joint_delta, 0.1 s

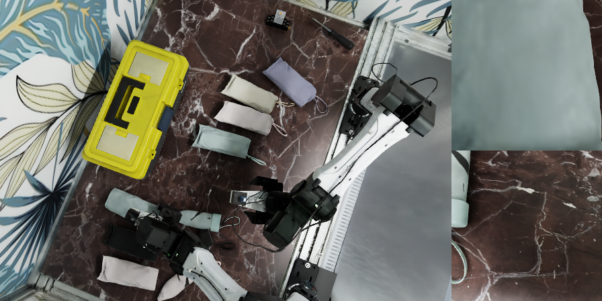R joints 69 112 86 -42 29 50, 236 87 105, 56 14 -82, 23 -97 -1, 75. L joints -8 115 68 -7 -3 -4, 478 243 15, 57 -4 -82, -6 -100 0, 64. Camera 312 72 909, 4 -11 -99, -94 -35 0

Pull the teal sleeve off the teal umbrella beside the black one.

R501411397552532460501 L495494486532481487520
